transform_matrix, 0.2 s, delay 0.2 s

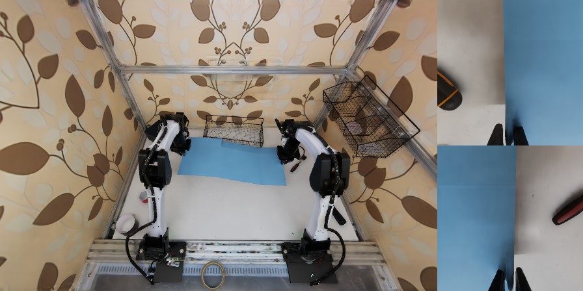R 392 -267 104, -3 2 -100, -9 -100 -2, 8. L 439 258 109, 2 -1 -100, -9 -100 0, 8. Camera -134 60 880, 63 1 -77, 1 -100 0
right matrix: 0.995 -0.094 -0.030 0.392 -0.094 -0.995 0.019 -0.267 -0.032 -0.016 -0.999 0.104; gripper: 0.008
left matrix: 0.995 -0.095 0.016 0.439 -0.095 -0.995 -0.005 0.258 0.016 0.004 -1.000 0.109; gripper: 0.008

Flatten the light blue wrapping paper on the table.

right matrix: 0.996 -0.086 0.008 0.400 -0.087 -0.996 0.006 -0.269 0.008 -0.006 -1.000 0.106; gripper: 0.000
left matrix: 0.995 -0.093 0.034 0.444 -0.093 -0.996 -0.006 0.259 0.035 0.003 -0.999 0.107; gripper: 0.000
